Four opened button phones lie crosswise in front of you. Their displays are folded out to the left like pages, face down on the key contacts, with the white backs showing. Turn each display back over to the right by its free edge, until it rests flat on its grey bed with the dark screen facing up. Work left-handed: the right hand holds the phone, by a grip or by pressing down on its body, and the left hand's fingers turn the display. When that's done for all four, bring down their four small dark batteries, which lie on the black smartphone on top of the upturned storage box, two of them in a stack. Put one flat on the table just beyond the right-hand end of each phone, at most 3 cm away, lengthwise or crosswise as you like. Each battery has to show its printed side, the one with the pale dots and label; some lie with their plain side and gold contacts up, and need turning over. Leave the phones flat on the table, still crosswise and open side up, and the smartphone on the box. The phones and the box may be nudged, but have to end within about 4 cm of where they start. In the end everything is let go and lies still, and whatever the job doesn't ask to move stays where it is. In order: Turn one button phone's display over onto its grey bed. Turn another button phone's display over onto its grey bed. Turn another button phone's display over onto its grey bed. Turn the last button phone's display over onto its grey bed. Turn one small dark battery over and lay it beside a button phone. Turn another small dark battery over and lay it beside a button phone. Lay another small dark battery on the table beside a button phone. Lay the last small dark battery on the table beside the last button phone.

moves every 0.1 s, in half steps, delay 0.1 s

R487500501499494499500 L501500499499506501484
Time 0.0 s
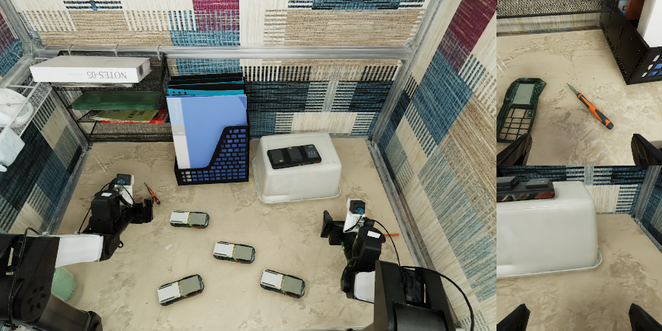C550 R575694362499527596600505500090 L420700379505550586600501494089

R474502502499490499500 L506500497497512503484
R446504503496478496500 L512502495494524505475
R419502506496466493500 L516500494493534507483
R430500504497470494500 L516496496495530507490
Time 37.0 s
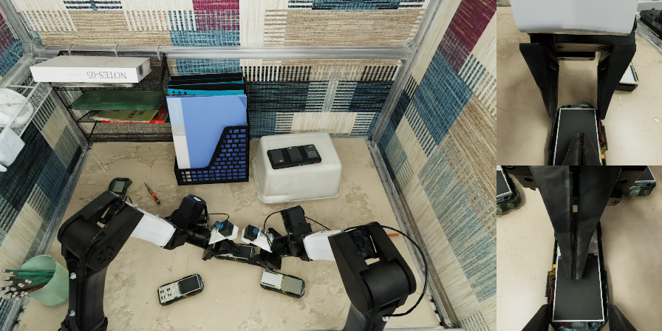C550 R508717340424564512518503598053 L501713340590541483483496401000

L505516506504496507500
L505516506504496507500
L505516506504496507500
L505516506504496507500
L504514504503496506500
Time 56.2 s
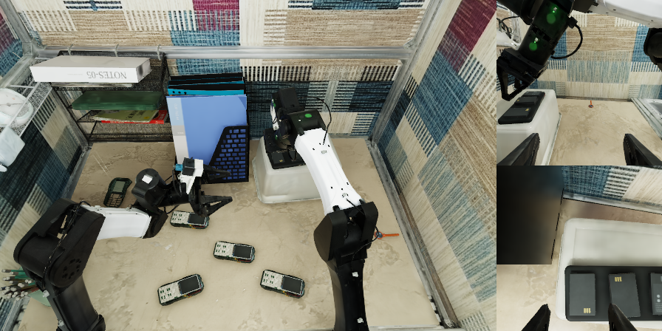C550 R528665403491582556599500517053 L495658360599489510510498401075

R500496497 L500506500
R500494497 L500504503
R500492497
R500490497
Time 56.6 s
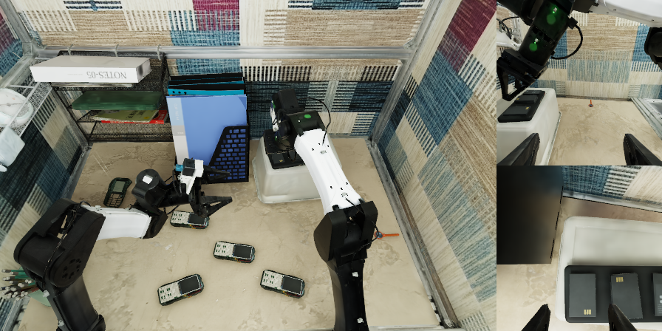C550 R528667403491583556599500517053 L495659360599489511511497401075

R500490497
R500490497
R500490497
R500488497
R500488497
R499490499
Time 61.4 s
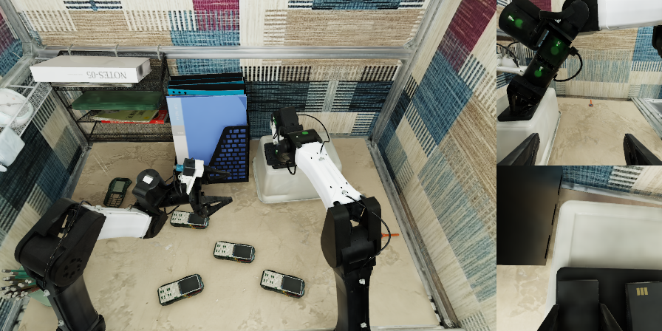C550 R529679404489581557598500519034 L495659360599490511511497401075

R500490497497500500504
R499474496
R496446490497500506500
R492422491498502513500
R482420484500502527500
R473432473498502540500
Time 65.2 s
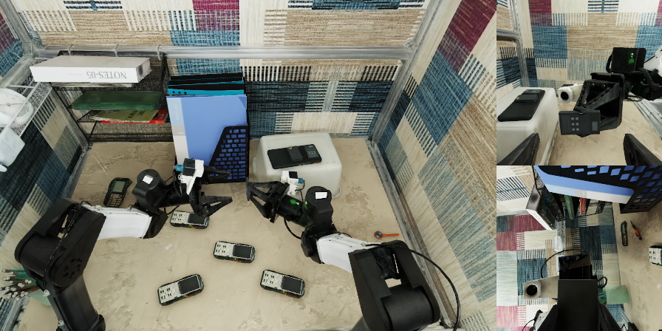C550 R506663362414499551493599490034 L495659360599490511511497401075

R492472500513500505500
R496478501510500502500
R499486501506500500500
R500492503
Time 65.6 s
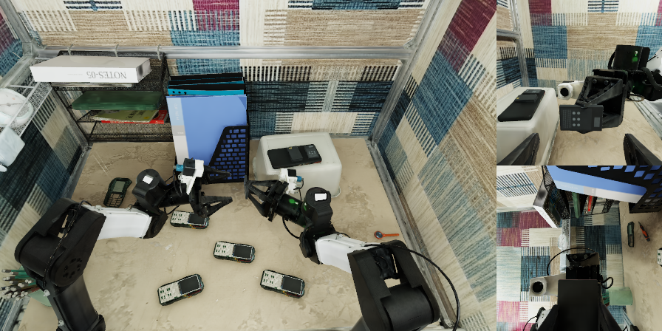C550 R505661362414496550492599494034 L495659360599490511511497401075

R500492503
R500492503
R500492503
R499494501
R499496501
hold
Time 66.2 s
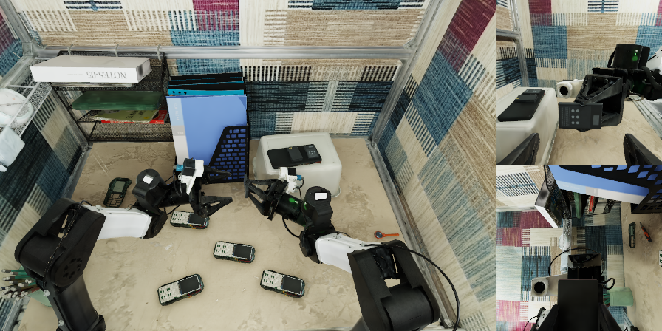C550 R505660362414495550492600495034 L495659360599490511511497401075

hold
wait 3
L511498501
L522498504
L534498504
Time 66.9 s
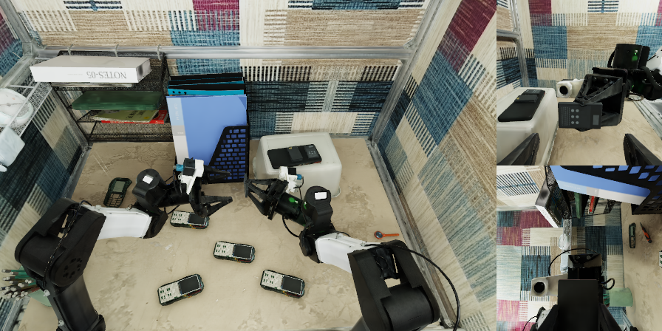C550 R505660362414495550492600496034 L495658361599489511511497401075

L538504506
L535510506
L528512507
L524512508
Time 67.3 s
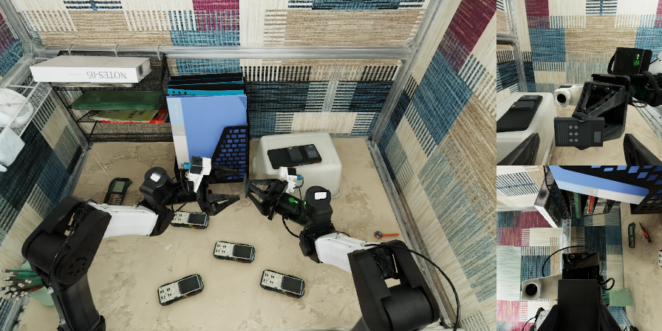C550 R505660362414496550492600495034 L500657361599488510510498400075

L517510506
L518510505
L520512504
L522512504
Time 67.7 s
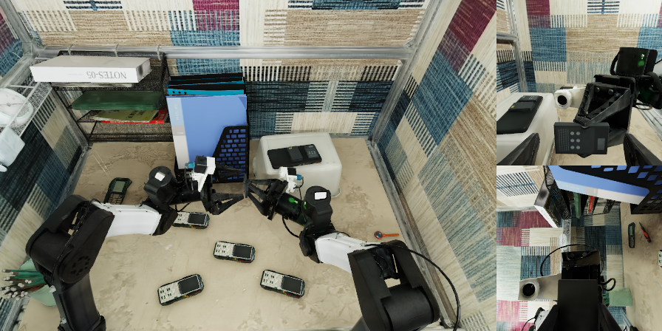C550 R505660362414496550492600495034 L502657362599488510510498401075

L518512502
L511510503
L507510505
L506510503
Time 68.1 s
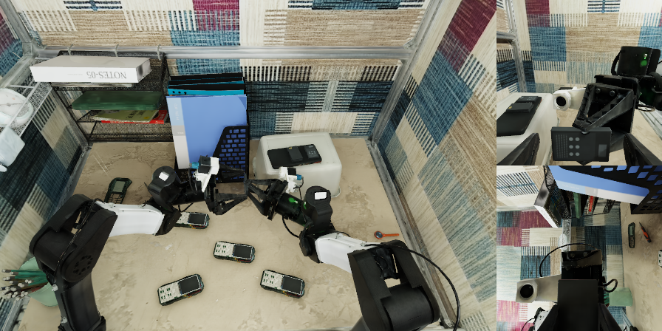C550 R505660362414496550492600495034 L504658362599488510510497401075

L507510502
L507510502
L506508500
L503506500
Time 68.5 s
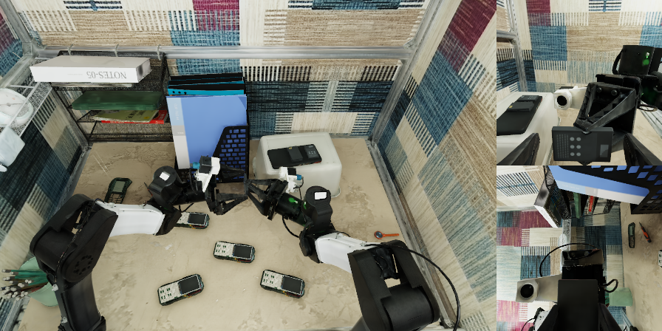C550 R505660362414496550492600495034 L504658362599489511511497401075

hold
hold
hold
hold
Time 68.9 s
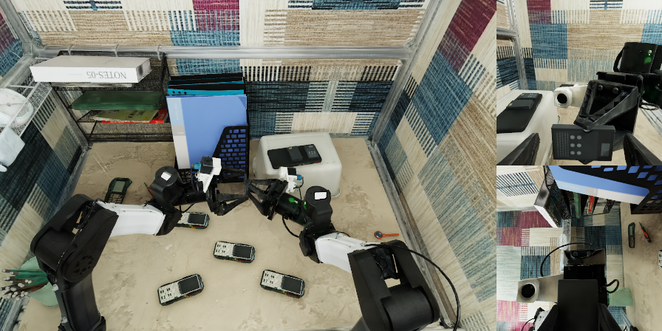C550 R505660362414496550492600495034 L505659362599490511511497401075

L500498500500502500470
L500498500500500500470
L500498500501500499483
L500500500500500500493
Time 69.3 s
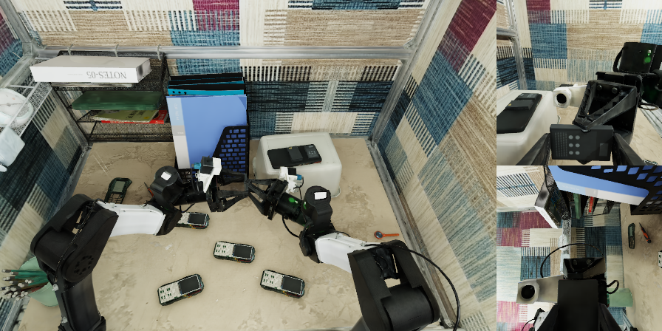C550 R505660363414496551492600495034 L505659362599490511511497401053

L500498500500500500493
L500500500500500500493
R500500497501500501519
R501500499501500501519
R501500499501500501512
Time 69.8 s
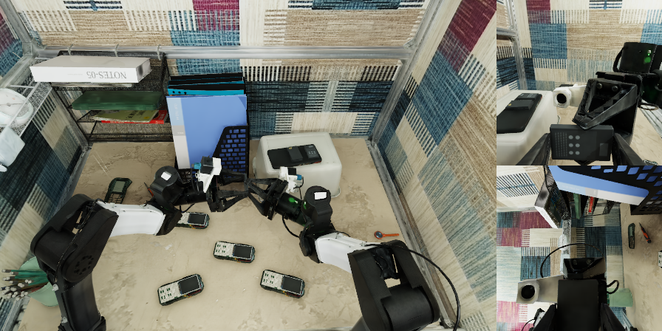C550 R505660363414496551492600495045 L505659362599490511511497401053

hold
hold
hold
R515506502 L494498500
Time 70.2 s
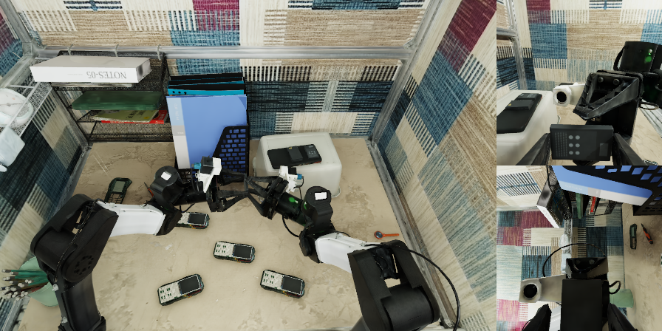C550 R505659362414494551492600497051 L505659362599490511511497401053

R530510503 L489498499
R553512508497500494500 L476500495500500503490
R574514516498500489500 L465504489500500506490
R570512523500498476500 L460518477496498517490
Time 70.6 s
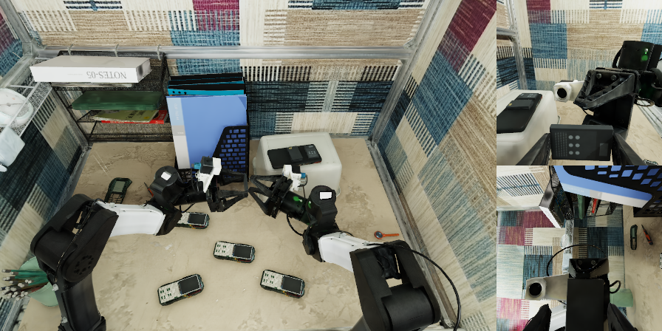C550 R510659364414494551492600497051 L504659362599490512511496401053

R553506528502494463500 L459524464495498527490
R533494533506492454500 L467532452494498538490
R528496534507492448500 L471548448491498546490
R530514532501492442500 L474570448486496553490
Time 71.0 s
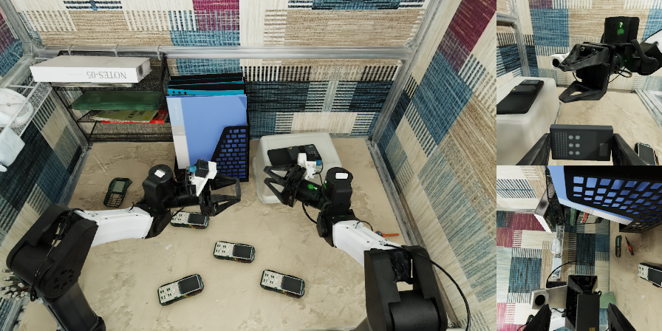C550 R519655371414507551510599504051 L499661358599505514514497401053

R531528531497494440500 L474590448482494557490
R533534530494494440500 L474598442480494561490
R534548531491496440500 L473594441480494561490
R538560536487500439500 L470584441483494559490
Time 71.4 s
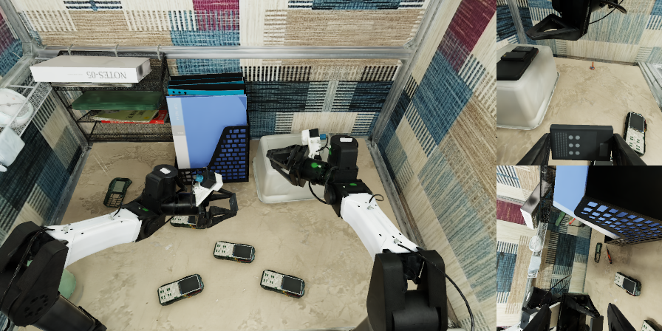C550 R521650378416522550532594512051 L497671352594529516519494402053

R541558533489500437500 L470572446486492559490
R545554532490500436500 L470562449489492556490
R547550530492500437500 L468558450489492556490
R545558529492500437500 L465556450490492555490
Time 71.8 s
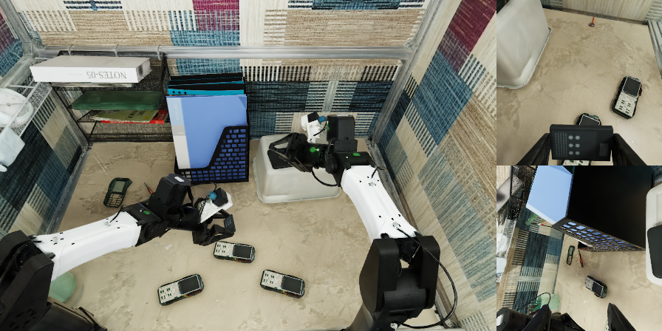C550 R525651386426543551557581515051 L494683344582556515523492403053

R545562529492500437500 L464556452489490556490
R544566527492500437500 L462554453488490555490
R545564529493498436500 L462552456489490553490
R541560527494498437500 L462556456488488555490
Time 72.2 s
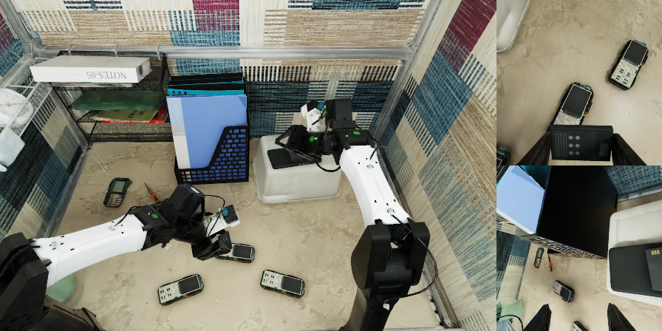C550 R532654395443561554579559517051 L491691336561578513527496404053

R540556529494496437500 L461566454485488557490
R541556527494498437500 L460568453483486559490
R543554529494498437500 L458566454485484557490
R544556525493498439500 L461568460488486549490
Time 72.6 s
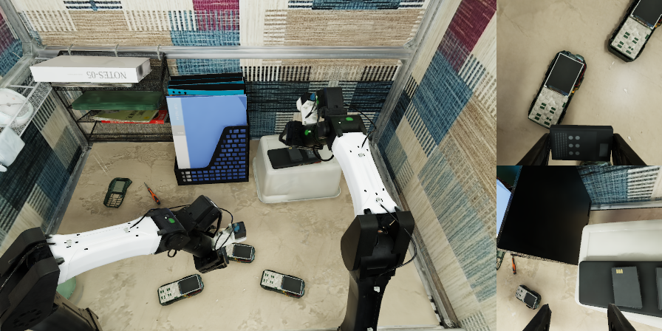C550 R536657402461572557592534520051 L488701329537592510530498405053

R540554520493498444500 L463566469490486539490
R536552513491500451500 L467558476492488529490
R531552504490500463500 L475550485493490520490
R525548501490500471500 L481544488495492513490
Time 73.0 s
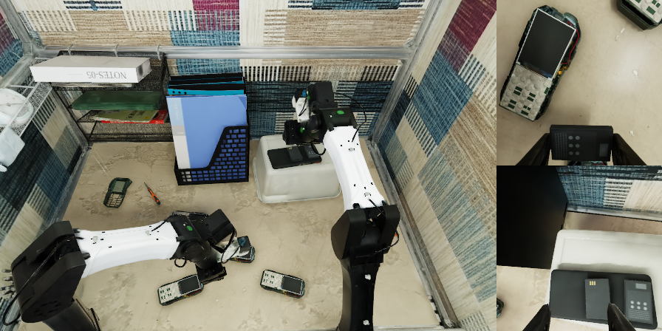C550 R539660407475577559597515521051 L486709325522597508533500406053

R520546498490500477500 L482540489495494510490
R517546498489500483500 L484538488495494507490
R513546499489500485500 L486534488496496504490
R510546499488500487500 L488532487496496504490
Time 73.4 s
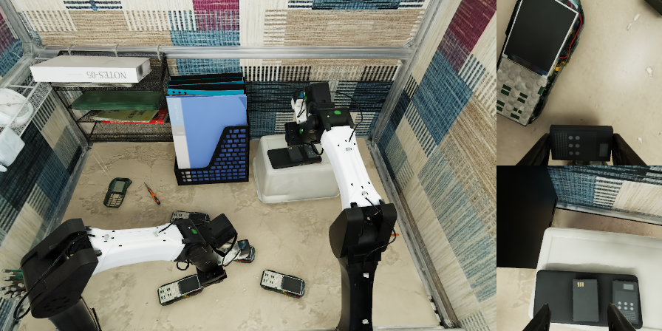C550 R542662408482579559598506521051 L485713325518598508534501406053

R507546499489500488500 L489526488496496504490
R506548497489500491500 L489526488496496504490
R506546497490500492500 L486526488496498504490
R506544497490500492500 L486526488496498504490
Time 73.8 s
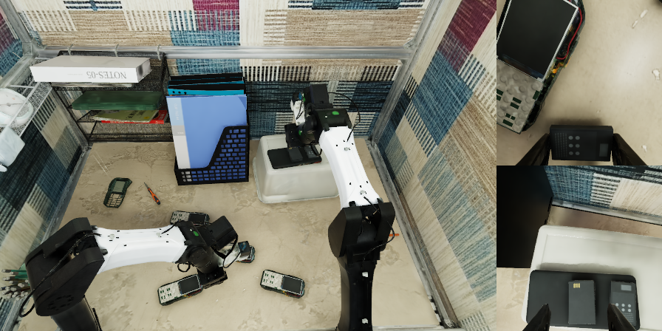C550 R542664408485580559598503521051 L485715325518598508535501406053

R504536496492500494500 L485522487496498504490
R504528496493500495500 L486516488496498504490
R503528494493500495500 L486514488
R503526494492500494500 L485512487494498503490
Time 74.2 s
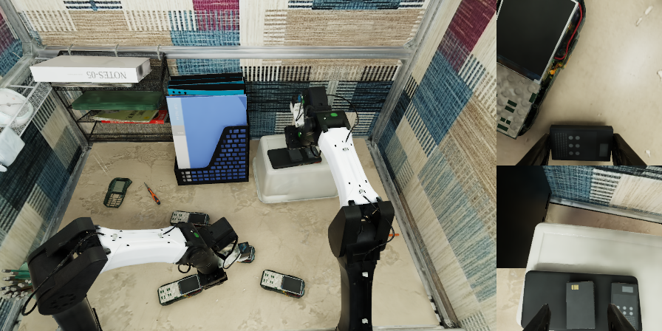C550 R542666408486580558598502521051 L485717325518598508535501406053

R505524493493500495500 L485512487496498504490
R503520494493500495500 L488510487496498504490
R502520493493500498500 L493506493
R500514494493500498500 L497502494
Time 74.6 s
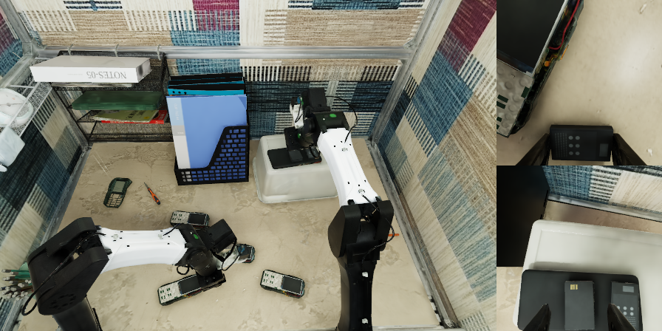C550 R543667408487581558598501521051 L484718324517598507535501406053

R500514494 L496502496
R502512496 L496502496
hold
R499492501
